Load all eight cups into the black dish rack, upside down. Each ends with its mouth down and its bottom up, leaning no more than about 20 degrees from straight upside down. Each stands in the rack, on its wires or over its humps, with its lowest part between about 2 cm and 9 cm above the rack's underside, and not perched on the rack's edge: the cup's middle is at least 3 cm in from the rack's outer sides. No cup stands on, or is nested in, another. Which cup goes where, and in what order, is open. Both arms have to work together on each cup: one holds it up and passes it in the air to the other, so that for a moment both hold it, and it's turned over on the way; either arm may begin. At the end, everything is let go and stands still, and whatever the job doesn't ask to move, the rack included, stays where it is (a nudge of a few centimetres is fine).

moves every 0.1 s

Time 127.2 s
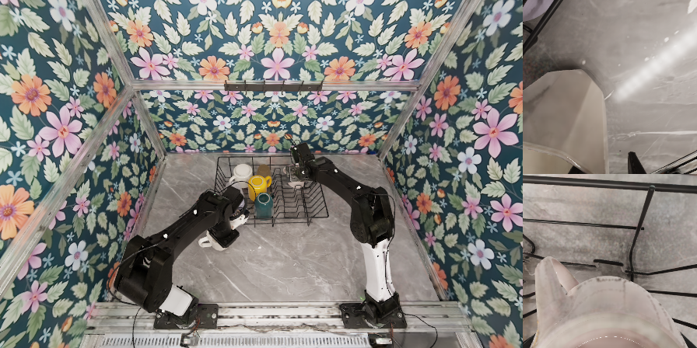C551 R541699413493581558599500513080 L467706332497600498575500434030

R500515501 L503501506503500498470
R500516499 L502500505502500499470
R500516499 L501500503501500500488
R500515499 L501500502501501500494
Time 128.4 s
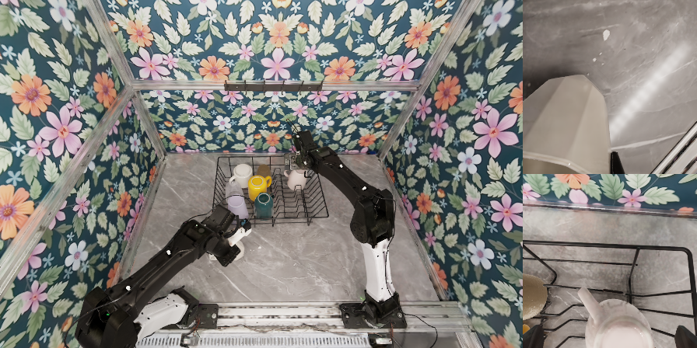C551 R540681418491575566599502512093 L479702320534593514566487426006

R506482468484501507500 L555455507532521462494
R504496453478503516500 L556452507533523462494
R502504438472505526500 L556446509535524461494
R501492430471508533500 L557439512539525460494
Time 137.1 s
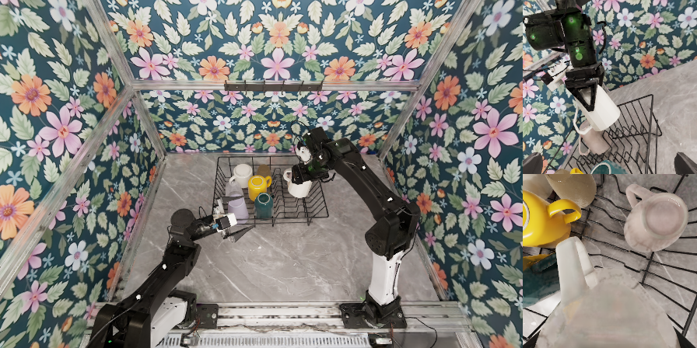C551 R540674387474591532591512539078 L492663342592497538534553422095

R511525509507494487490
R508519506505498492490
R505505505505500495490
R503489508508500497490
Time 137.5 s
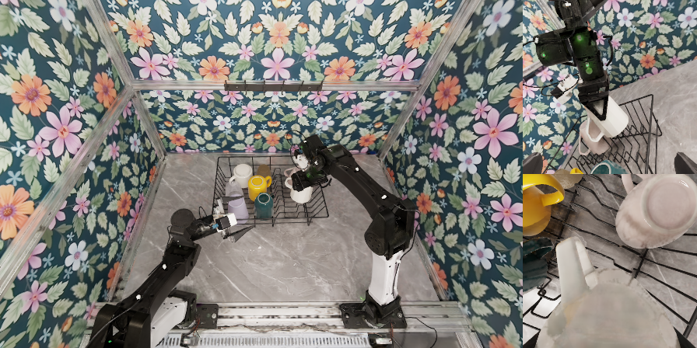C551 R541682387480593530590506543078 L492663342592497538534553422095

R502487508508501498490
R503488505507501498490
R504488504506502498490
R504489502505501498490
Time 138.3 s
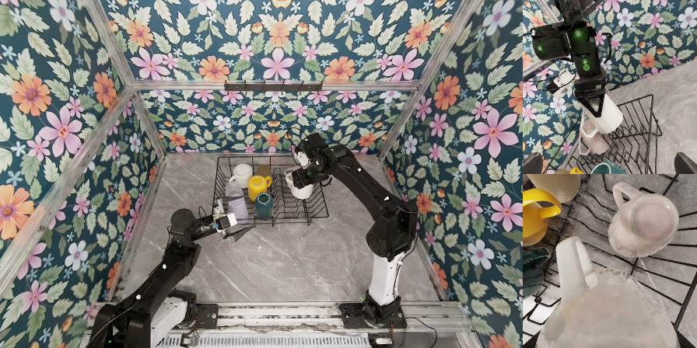C551 R542679389481592536590502543078 L492663342592497538534553422095

hold
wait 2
R500503500502500501490
R500505501505500502490
R500504501505500502490
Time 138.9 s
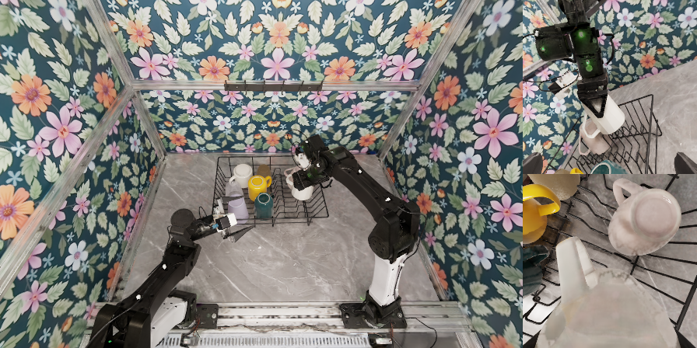C551 R543681387481591536590501543078 L492663342592497538534553422095

R499500504504500502490
R497499508504500502490
R497503507503500501490
R498506504
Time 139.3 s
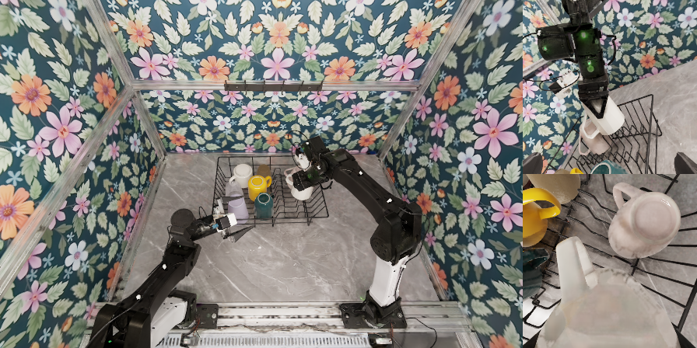C551 R542681388480590538590501543078 L492663342592497538534553422095

R499509503
R500509502
R500507503
R499507504
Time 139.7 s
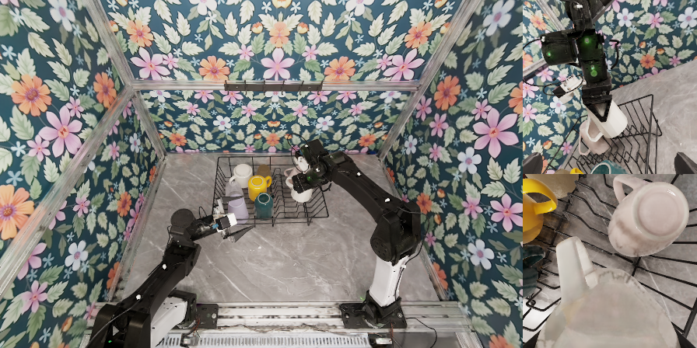C551 R542684388481591537590501543078 L492663342592497538534553422095

R499506504
R499506504
R499507503
R499507503
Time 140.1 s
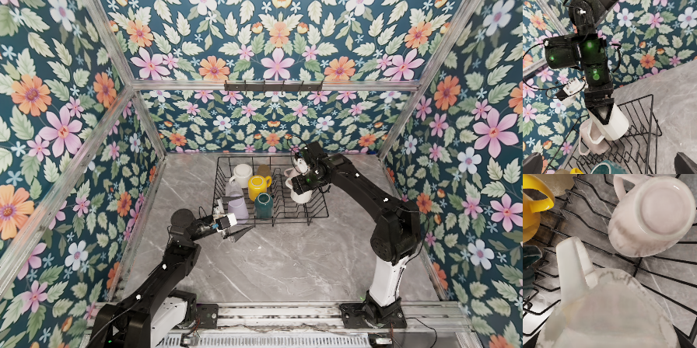C551 R542687388481591538590501543078 L492663342592497538534553422095

R500506503
R499506503
R499506504
R499505504
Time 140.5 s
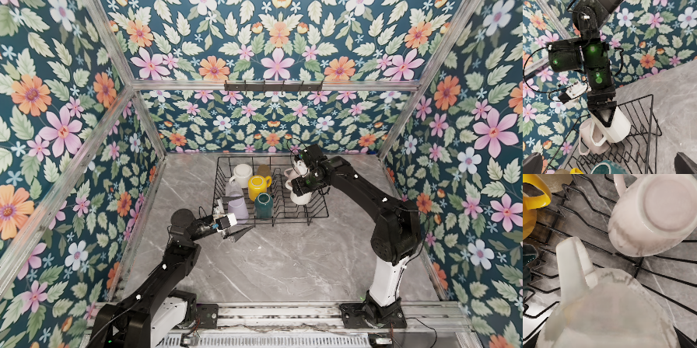C551 R542689388481591538590501543078 L492663342592497538534553422095

R499506504
R499507503
R500507503
R500505503
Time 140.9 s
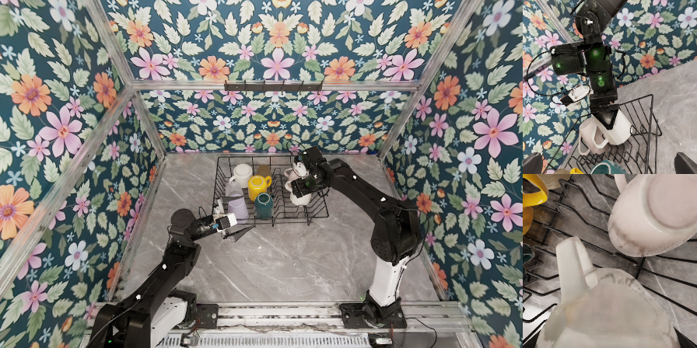C551 R542692388481591538590501543078 L492663342592497538534553422095

R500501503
R499499504
R500500503
R500500502
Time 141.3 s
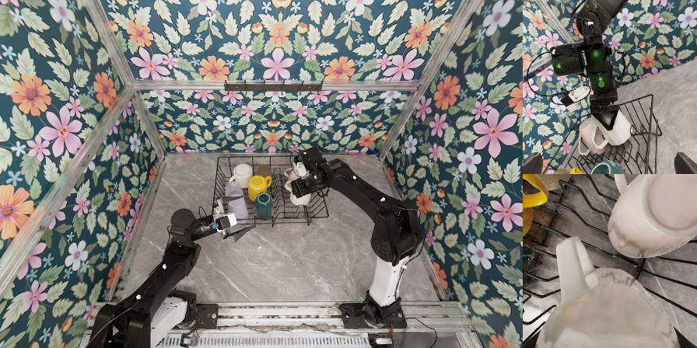C551 R542692388480590538590501543078 L492663342592497538534553422095

R500500502
hold
R500499502
hold
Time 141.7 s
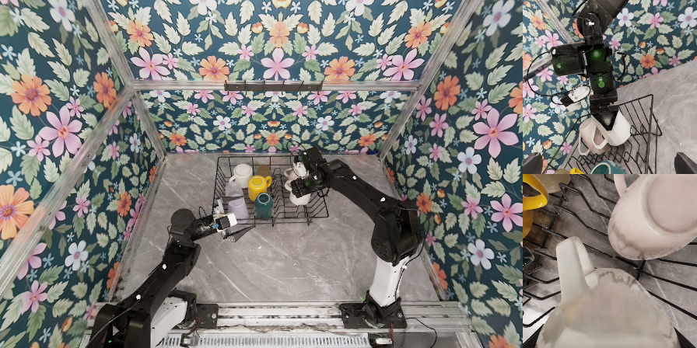C551 R542692389480590539590501543078 L492663342592497538534553422095

R500506501
R501512500
R501517500
R500518500
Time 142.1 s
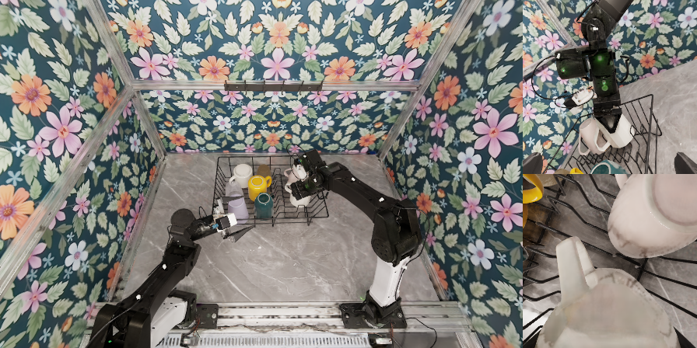C551 R542696388480590539590501543078 L492663342592497538534553422095

R500515502
R499513503
R499510503
R499508503
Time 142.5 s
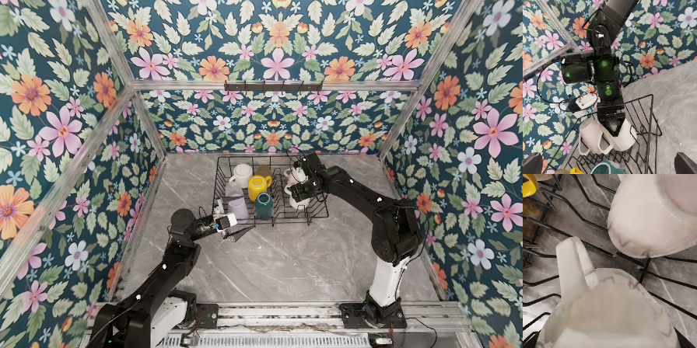C551 R542699388480590540590501543078 L492663342592497538534553422095

R500507503
R500508502
R500508501
R501508500
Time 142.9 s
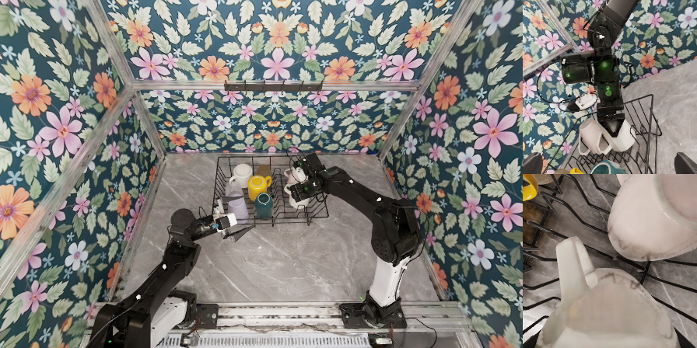C551 R542699389480589540590501543078 L492663342592497538534553422095

R501507500499501500517
R501507500499501500517
R501506500499500500516
R502508497497500499500
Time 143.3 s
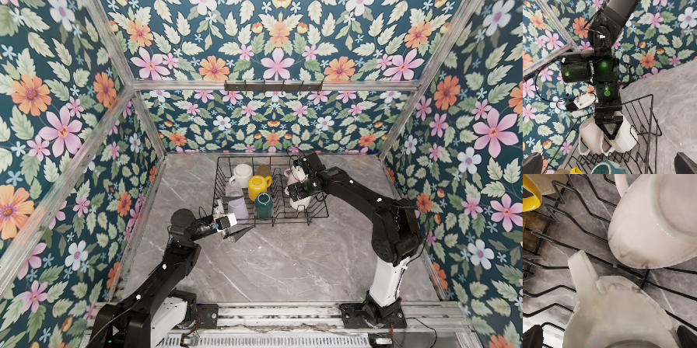C551 R541698390478588543590501543094 L492663342592497538534553422095

R503510495496500498500
R503510494496500498500
R503498494496500498500
R503486494496500498500
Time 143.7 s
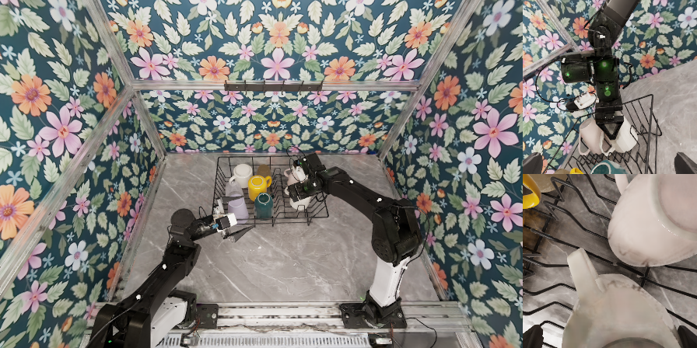C551 R542698389479589541590501543094 L492663342592497538534553422095

R501469497497500499500
R498454501
R497445501
R499445498
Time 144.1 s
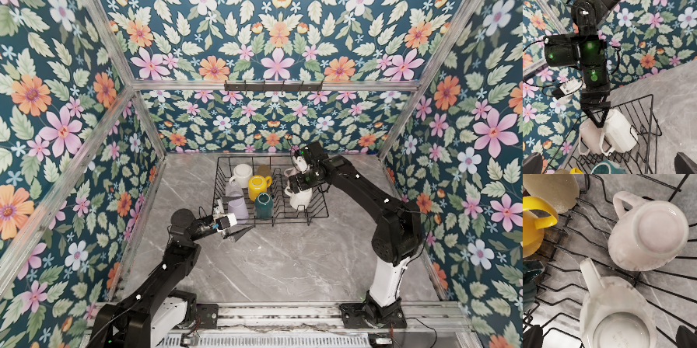C551 R541682391478587544590501543094 L492663342592497538534553422095

R516460485495502498500
R533478475493505497500
R540497469491506496500
R540495472494507497500
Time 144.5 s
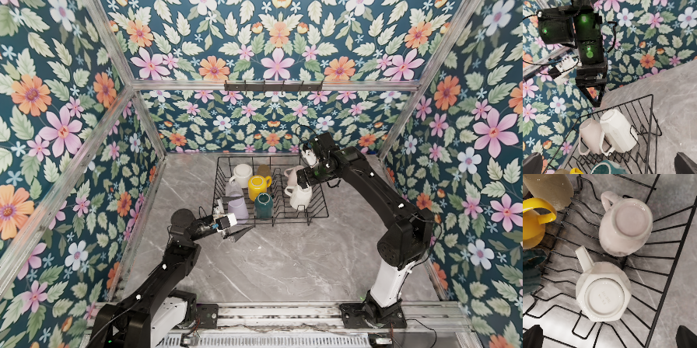C551 R548673386481589542592501539094 L492663342592497538534553422095

R524493482497504499500
R511496489
R503501495
R501504496
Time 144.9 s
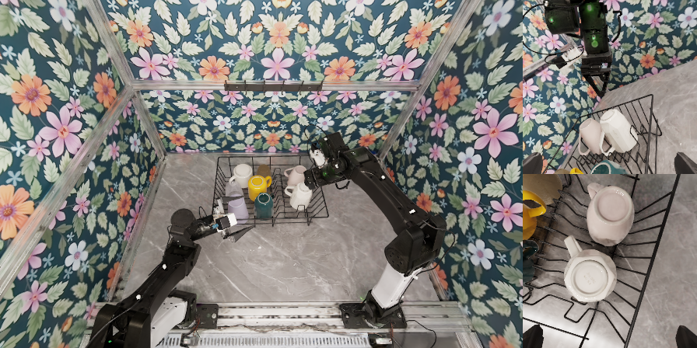C551 R553671384482588543593501537094 L492663342592497538534553422095

R501504496
R501504497
R500503497
R500502498
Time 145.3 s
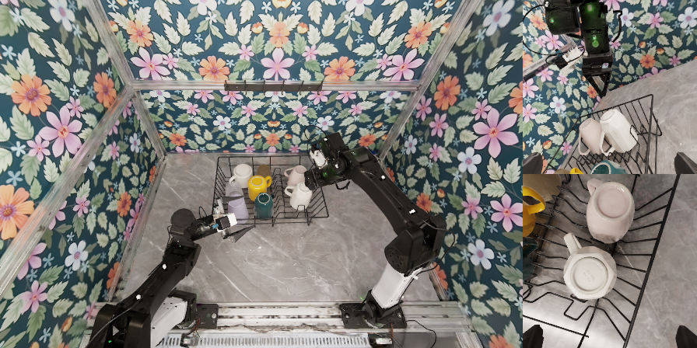C551 R553671383483589542593501537094 L492663342592497538534553422095

R500502499
hold
hold
hold
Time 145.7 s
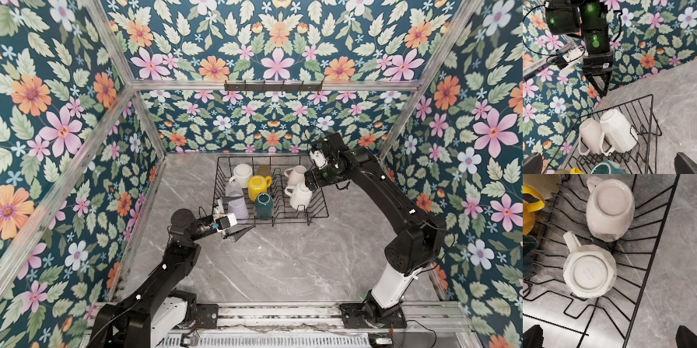C551 R553671383483589541593501537094 L492663342592497538534553422095

hold
hold
hold
hold
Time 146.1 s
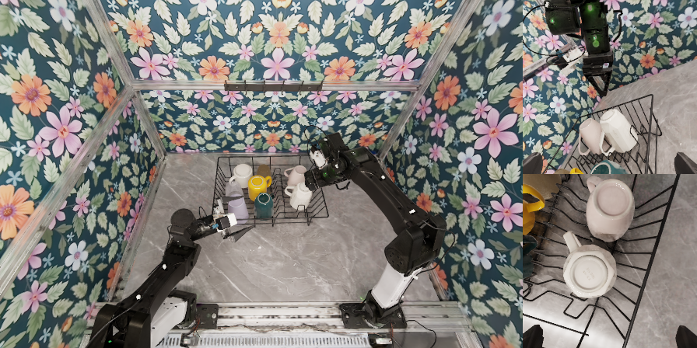C551 R553671383483589541593501537094 L492663342592497538534553422095

hold
hold
hold
hold
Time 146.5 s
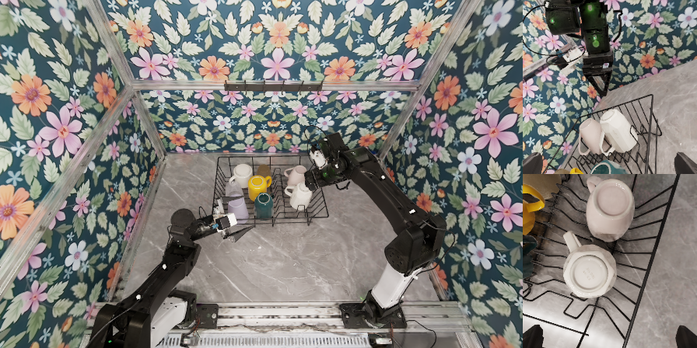C551 R553671383483589541593501537094 L492663342592497538534553422095

hold
hold
hold
hold
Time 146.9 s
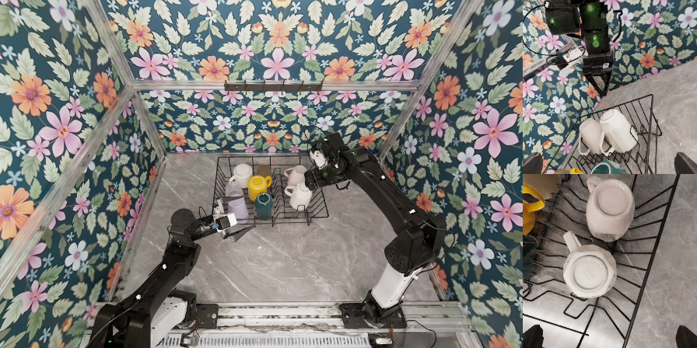C551 R553671383483589541593501537094 L492663342592497538534553422095

done
